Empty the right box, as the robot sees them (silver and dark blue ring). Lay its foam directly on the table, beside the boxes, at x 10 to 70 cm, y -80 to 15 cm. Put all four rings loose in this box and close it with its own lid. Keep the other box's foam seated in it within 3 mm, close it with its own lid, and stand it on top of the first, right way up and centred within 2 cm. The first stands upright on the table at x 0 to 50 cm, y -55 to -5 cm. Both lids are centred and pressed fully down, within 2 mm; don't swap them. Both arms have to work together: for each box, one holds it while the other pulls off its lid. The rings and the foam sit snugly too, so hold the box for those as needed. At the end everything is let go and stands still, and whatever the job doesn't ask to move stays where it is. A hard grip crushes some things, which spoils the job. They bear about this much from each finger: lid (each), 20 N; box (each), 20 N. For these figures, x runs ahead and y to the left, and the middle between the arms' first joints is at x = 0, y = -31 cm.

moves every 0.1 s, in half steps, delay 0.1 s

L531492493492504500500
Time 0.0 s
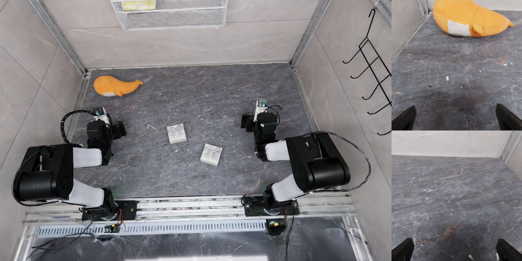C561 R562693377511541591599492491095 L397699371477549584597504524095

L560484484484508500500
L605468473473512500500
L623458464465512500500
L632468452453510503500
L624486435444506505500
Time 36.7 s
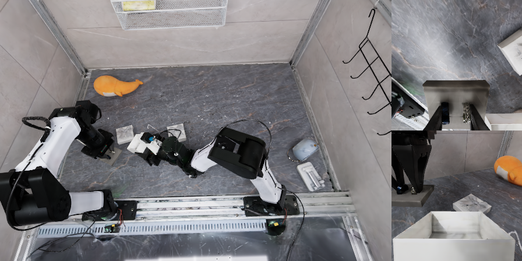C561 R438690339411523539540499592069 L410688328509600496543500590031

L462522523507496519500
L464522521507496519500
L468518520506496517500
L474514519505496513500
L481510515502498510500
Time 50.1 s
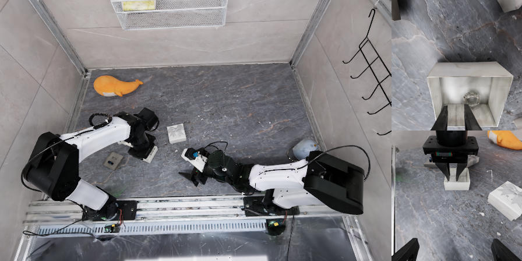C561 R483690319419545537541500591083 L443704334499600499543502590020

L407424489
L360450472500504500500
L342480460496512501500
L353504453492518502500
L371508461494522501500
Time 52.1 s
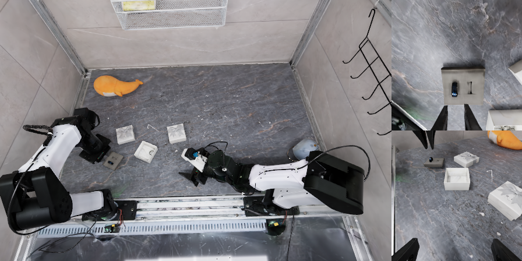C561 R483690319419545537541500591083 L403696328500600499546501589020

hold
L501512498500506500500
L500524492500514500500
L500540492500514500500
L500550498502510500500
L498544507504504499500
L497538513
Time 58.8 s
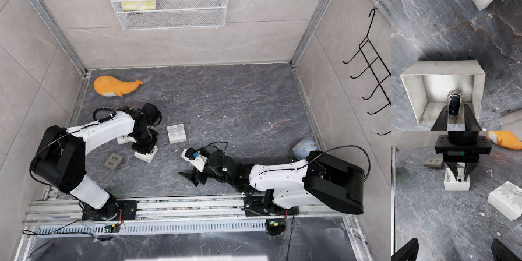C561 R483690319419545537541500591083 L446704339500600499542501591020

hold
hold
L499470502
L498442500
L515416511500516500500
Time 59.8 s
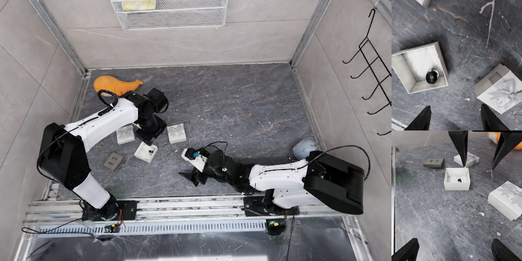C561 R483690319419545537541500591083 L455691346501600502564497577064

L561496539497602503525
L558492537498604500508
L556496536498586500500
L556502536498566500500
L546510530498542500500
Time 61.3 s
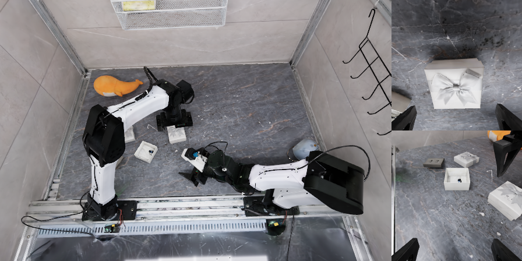C561 R483690319419545537541500591083 L473695359499600500599501517094

hold
hold
hold
hold
hold
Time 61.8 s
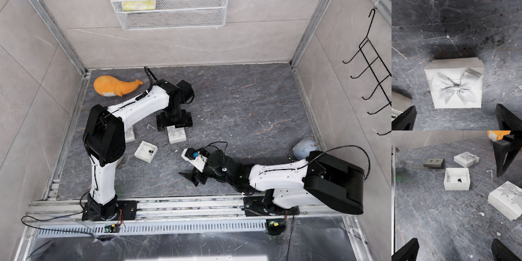C561 R483690319419545537541500591084 L473695358499600499599501516094

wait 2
L497518505502492500500
L494536510502486500500
L494552508500486500500
L493562506500488500500
L495554505500490500495
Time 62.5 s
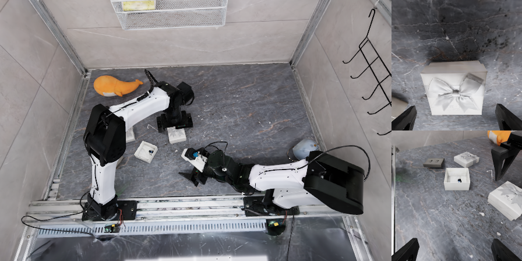C561 R483690319419545537541500591084 L473699359499600498598501518094

L498542507501492498495
L500526508503494497495
L498516507503494497495
L495512503502494500495
L494512501500494500495
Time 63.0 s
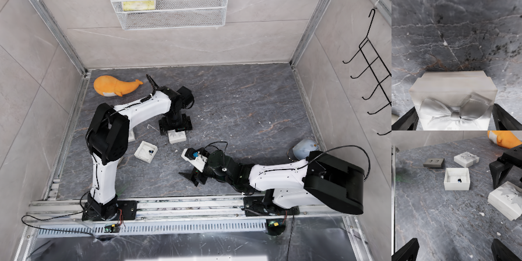C561 R483690319419545537541500591084 L473705359500600499598500519085

L494510499500494500495
L494510499500494500495
L494508499500496500495
L496504501500496500495
L499500502502498500495
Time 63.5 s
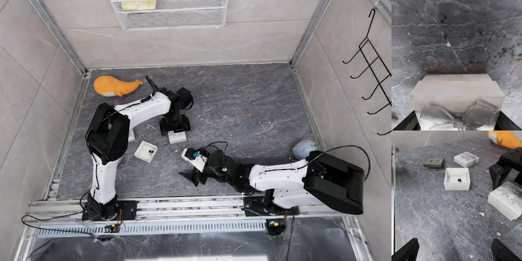C561 R483690319419545537541500591084 L472706359500600499598500521076

L500498502500500500495
hold
hold
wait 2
L500472498
L500448498
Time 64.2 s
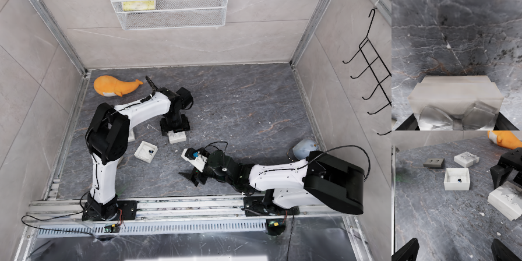C561 R483690319419545537541500591084 L472706359500600499598500522073

L504418491500504498500
L508398482501508496500
L504412474498524484500
L501426471497538472500
L505444468495552462500
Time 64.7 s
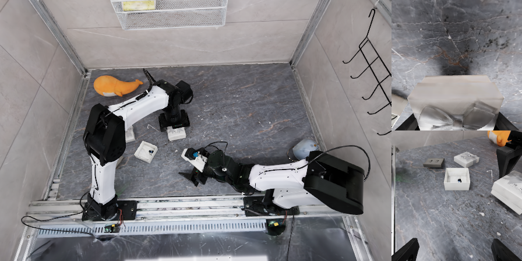C561 R483690319419545537541500591084 L473696358503600497598498518073

L507460468494560458500
L515470468496564456500
L523472466499566451500
L527468465500568449500
L529464466501568446500
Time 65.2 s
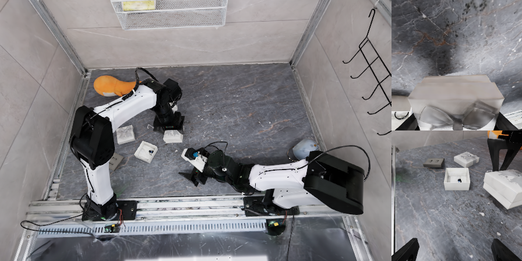C561 R483690319419545537541500591084 L471693352521597485597478489073

R514476517504508507511 L529464468501564446500
R529450536508514515511 L527466465502562448500
R539442567514524525507 L521466466502554456500
R544454588518530531500 L517468469501546463500
R530488581516526525500 L515472476501532471500
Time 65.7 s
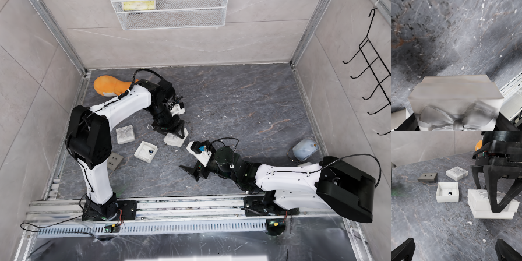C561 R487682325418535546549500587092 L474691348537589472580455460073

R514496567516520523500 L512476483501520479500
R499482539515510521500 L511480487501512485500
R495468522512504518500 L510482489501508487500
R498464511510502514500 L508482492500506490500
R499478506506502509500 L508482492500506490500
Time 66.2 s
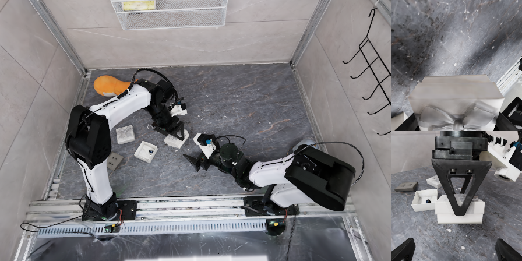C561 R489684335421525556558500582092 L474690346540586469572449453073

R501486506503502505500 L506484492500504492500
R503490505 L505486497501502494500
R503496503 L504488499
R503498503 L502490500
L500492502
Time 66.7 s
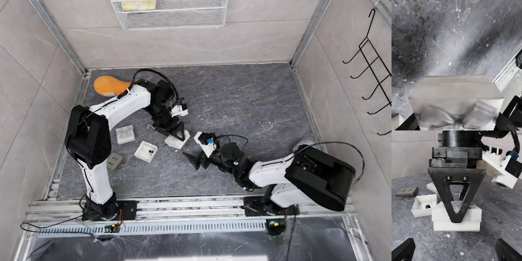C561 R489681336421522557558500581092 L475689345542584467570446452073

L500494502
hold
hold
hold
R482514511500498498495
R465526525500498498495
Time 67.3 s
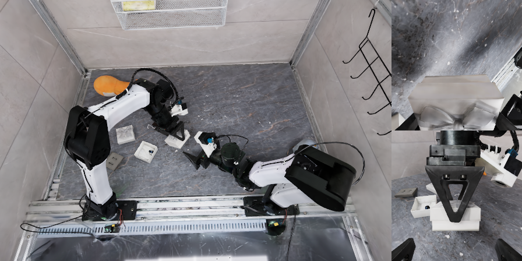C561 R489681336421522557558500581092 L475688345543584467569446452073

R447538535500496498495
R438528540502496501494
R438510533506496507495
R445504528506496509495
R455502519506496507500
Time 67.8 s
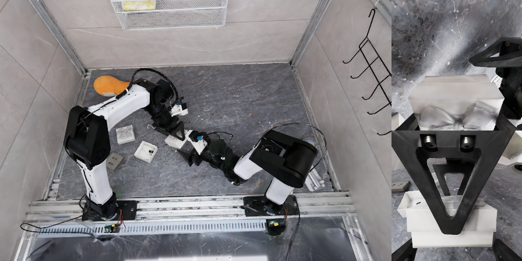C561 R481690342422526556558500581087 L475688345543584467569446452073

R464506515503496505500
R475500508503496503495
R482500504503496503507
R486500501
R487502499500496502507
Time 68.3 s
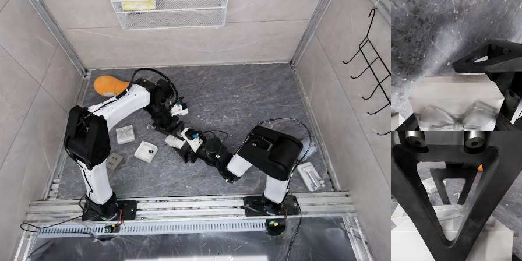C561 R478691345421523557558500581084 L476688345543584468569446452073

R487504499
R487504497
R489504498
R494502499
hold
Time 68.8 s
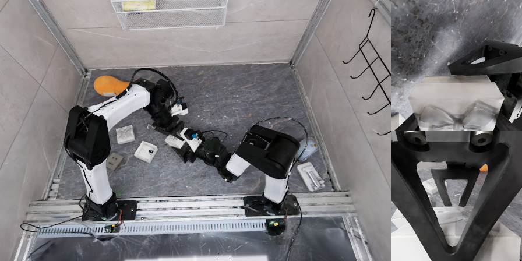C561 R477691345420523556558500582083 L476688345543584468569446452073

hold
hold
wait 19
R500500500500500498514
R500500500500500498507
hold
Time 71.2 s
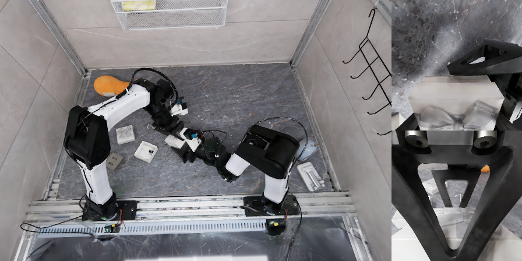C561 R476691345420523556557500582088 L475688345543584468569446452073

hold
hold
hold
R500496500502500501495
R500494500502500501495
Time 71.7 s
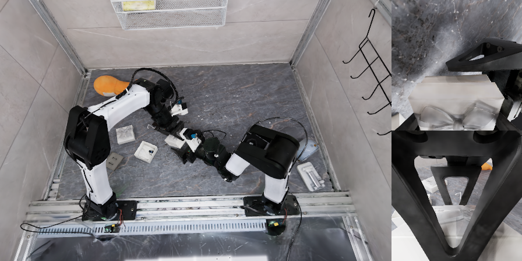C561 R476692345420524555557500582091 L475688345543584468569446452073

R500494500502500501495
R500494500502500501494
R500494500502502501495
R500494500502502501494
R500494500500500502494
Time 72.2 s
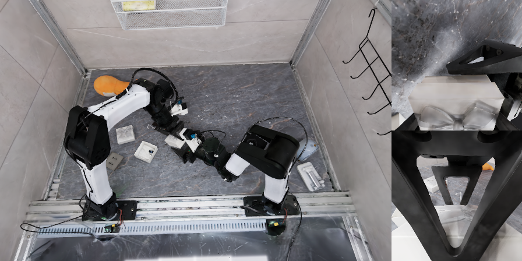C561 R476692345420524555557500582085 L475688345543584468569446452073

R503494503500502502494
R503494503500502502494
R503496503500502502494
R503498503500502502494
R502500501500500500494
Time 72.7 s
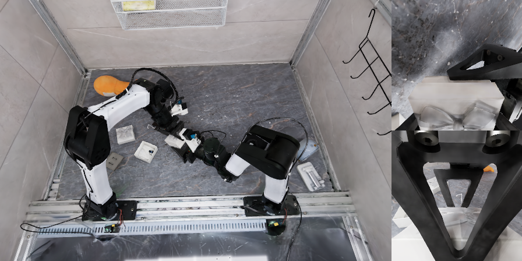C561 R476691345420523555557500582078 L475688345543584468569446452073

R502502500500500500494
R502504500500500498494
R500504498498500500494
R501504498498500500494
R501504498498498500494
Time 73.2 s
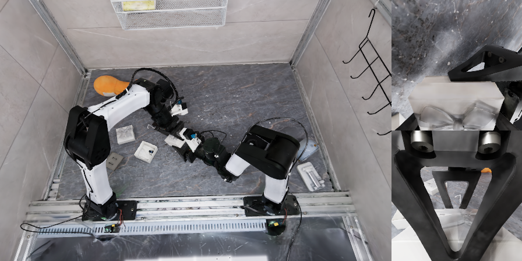C561 R476691345420522556558499582071 L475688345543584468569446452073

R501504498
R499506496
R499506494
R499504494500498498507
R499504496
R499504496
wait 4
L493488506
L486474512
L481462515
L477458514
